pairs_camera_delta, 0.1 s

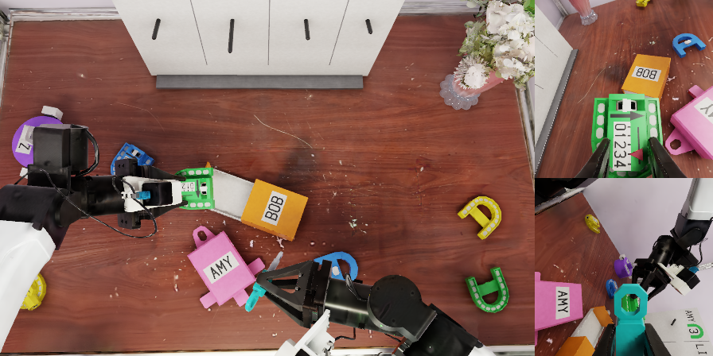R -2 154 623, -96 -15 23, -9 -65 -76, 22. L -146 20 705, 80 -5 60, 5 100 1, 33. Camera 859, 1 -24 -97

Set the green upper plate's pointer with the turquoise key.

R: grip=-22 | L: position x=-76 y=+2 z=+12 rotation rx=-6.5 ry=-5.2 rz=-7.7 grip=-33
